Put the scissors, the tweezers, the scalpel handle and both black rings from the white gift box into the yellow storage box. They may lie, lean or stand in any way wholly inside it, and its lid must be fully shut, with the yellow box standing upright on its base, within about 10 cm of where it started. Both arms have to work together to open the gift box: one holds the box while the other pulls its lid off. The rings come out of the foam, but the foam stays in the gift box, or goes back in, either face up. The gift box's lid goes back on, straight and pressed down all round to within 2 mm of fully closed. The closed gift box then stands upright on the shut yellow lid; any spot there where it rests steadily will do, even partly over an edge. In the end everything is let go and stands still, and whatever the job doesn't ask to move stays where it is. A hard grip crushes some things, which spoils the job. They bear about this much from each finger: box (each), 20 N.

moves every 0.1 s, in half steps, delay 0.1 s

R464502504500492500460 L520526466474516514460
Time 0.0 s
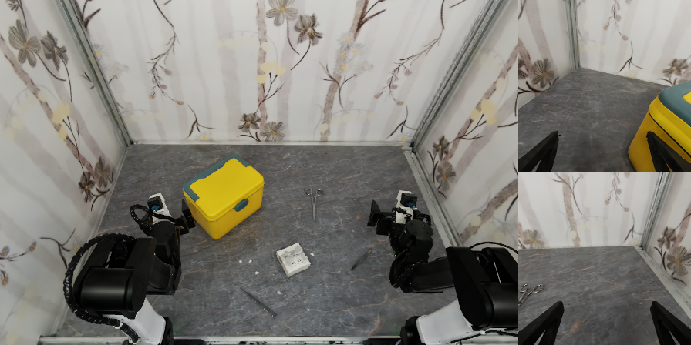C550 R599691379512520597599498488095 L430694379476518595596491526095

R430502508500484500460 L541550430450532529460
R386504512502474500460 L554540410445540534461
R365500516504470501460 L560534409446544537480
R356492518508470502467 L561540407444544536490
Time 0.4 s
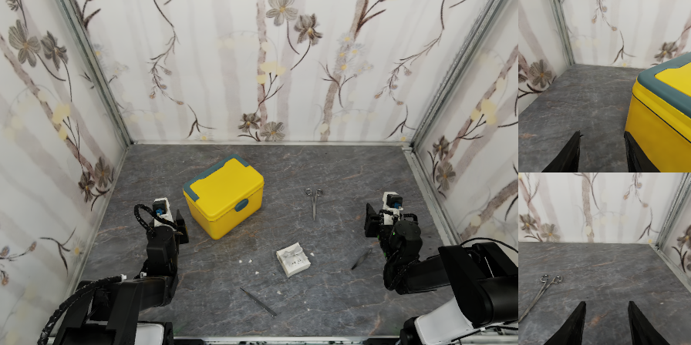C550 R586694379500523597600497501036 L435692371484526595599504515042

R354478517511470505486 L558550401442544538500
R355476513513472507500 L557548398441548542500
R355480507513472507500 L557538398444550545500
R354484503510472509500 L558518401452556546500
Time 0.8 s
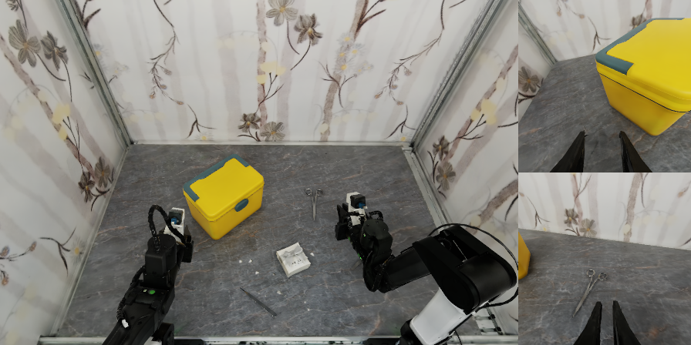C550 R560696380479524595597496523013 L444690358499540592597522491037

R352486498508472508500 L560506401458560548500
R353482494510472509500 L557506406462564549500
R352486490508472508500 L555504414468566550500
R354492482506472508500 L551506422473566547500
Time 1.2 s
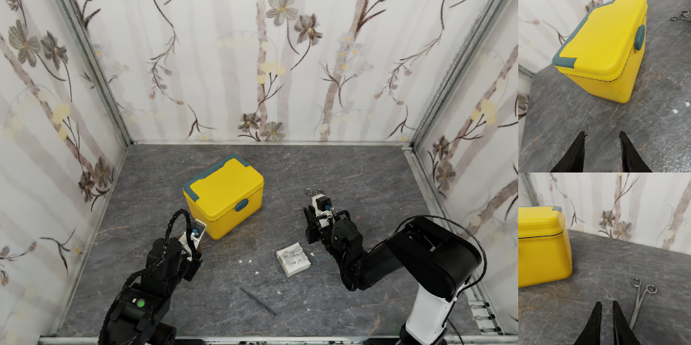C550 R534697378460522589591496542013 L455687346516555582582538458037

R352494476506472508500 L550506427477566546500
R358498473504474507500 L547506433478566542500
R363502470503474507500 L548506437478566542500
R391502475501480504500 L552506442482566541500
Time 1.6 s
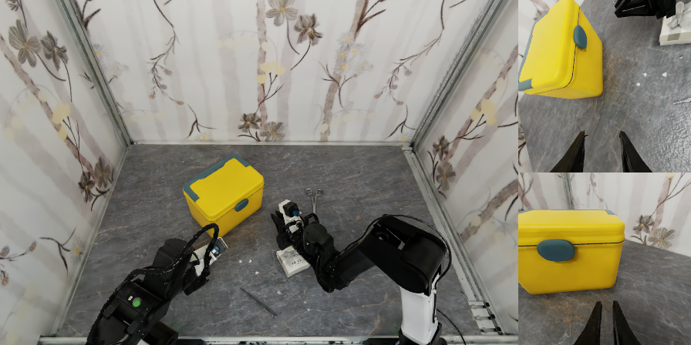C550 R509698373444519581582497558013 L464687337528568568553548430037

R412504480501484504500 L560502446485566538500
R449504490500490502500 L563504451488566534500
R474504496 L562506455492566533500
R490502500 L567516458492568533500
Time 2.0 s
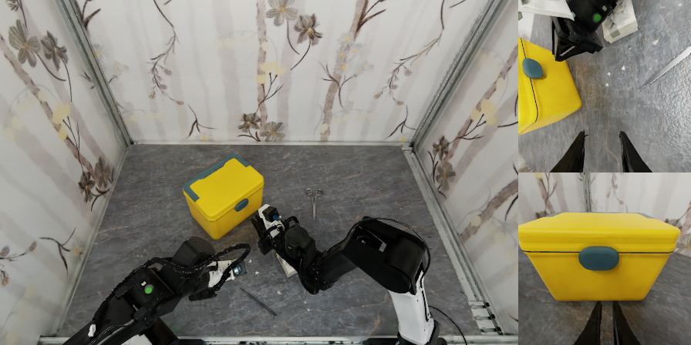C550 R497699370437518576577497564013 L475689329535579550515548413037

R491498502 L573524460492570535500
R491498502 L578532465490570535500
R491498502 L583534468491572531500
R494498501 L584530473490566524500
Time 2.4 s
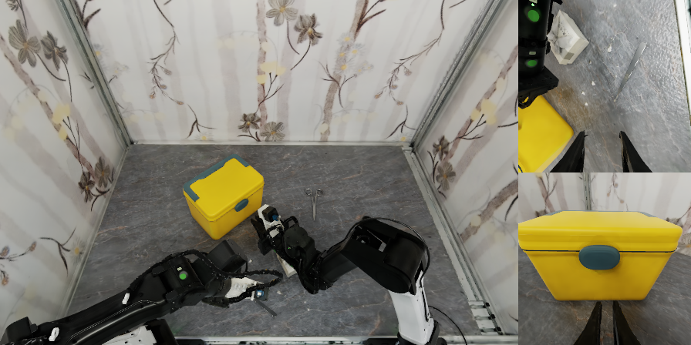C550 R497699370437518576577497564013 L487696323531590531473539412037

R494500501 L582526474491560521500
L571512480491546512500
L556508482492534508500
L534500487493520503500
